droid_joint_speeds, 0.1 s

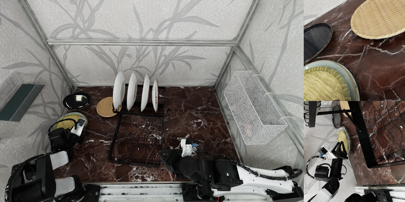R joints 84 34 43 -43 29 108, 104 -95 254, 56 67 -49, -32 -37 -87, 28. L joints 21 76 14 34 23 36, 328 354 95, 90 -9 -42, -26 -89 -38, 26. Camera -114 -41 887, 63 -2 -78, -1 -100 1

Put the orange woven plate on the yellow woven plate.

[0.00, 0.00, 0.00, 0.00, 0.00, 0.00, 0.70, -0.13, 0.20, 0.08, 0.16, 0.02, 0.64, 0.71]
